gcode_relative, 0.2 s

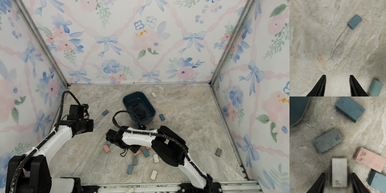R 253 14 18, 35 -30 -89, -67 -74 -1, 44. L 332 293 102, 50 0 -87, -1 -100 -1, 37. Camera -113 -22 907, 63 -2 -78, -2 -100 0

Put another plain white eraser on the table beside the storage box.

T1 G91 G1 X-0.2 Y-0.4 Z-0.7
T2 G91 G1 X0.0 Y0.0 Z0.0 A0.0 B0.0 C0.0 S36.5
